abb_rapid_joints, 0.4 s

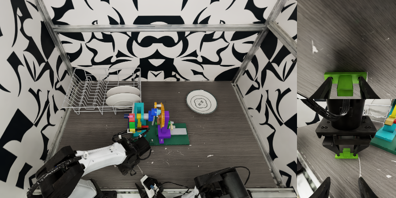R joints 101 116 34 55 56 23, 65 93 50, 71 65 -26, 67 -74 -1, 45. L joints -50 81 40 -47 -9 -93, 146 161 24, 11 9 -99, 67 -75 1, 43. Camera -125 73 887, 63 -2 -78, -1 -100 1
T_ROB_R: MoveAbsJ [101.1,115.6,33.8,55.1,55.8,22.9], vmax, fine, tool0;
T_ROB_R: g_MoveTo 45.1;
T_ROB_L: MoveAbsJ [-49.8,81.0,40.0,-47.0,-8.6,-92.6], vmax, fine, tool0;
T_ROB_L: g_MoveTo 43.0;

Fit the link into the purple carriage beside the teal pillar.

T_ROB_R: MoveAbsJ [101.2,115.5,34.0,54.7,55.8,23.1], vmax, fine, tool0;
T_ROB_R: g_MoveTo 46.2;
T_ROB_L: MoveAbsJ [-50.7,75.6,47.9,-61.4,-7.8,-91.2], vmax, fine, tool0;
T_ROB_L: g_MoveTo 42.9;
